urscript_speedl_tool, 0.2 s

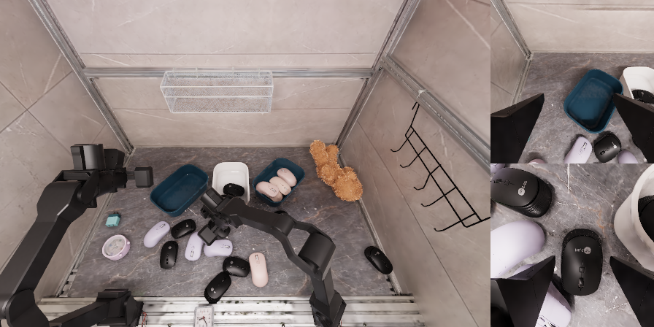R -105 759 332, -30 92 25, 63 0 77, 68. L -364 520 402, 0 65 76, 100 -1 0, 86. Camera 803, 0 76 65, 100 0 0

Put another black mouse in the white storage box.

speedl(in_tool([-0.038, 0.001, 0.055, -0.02, -0.04, 0.04]), a=5) # right
rq_move(50) # right
speedl(in_tool([0.000, 0.000, 0.000, 0.00, 0.00, 0.00]), a=5) # left
rq_move(0) # left
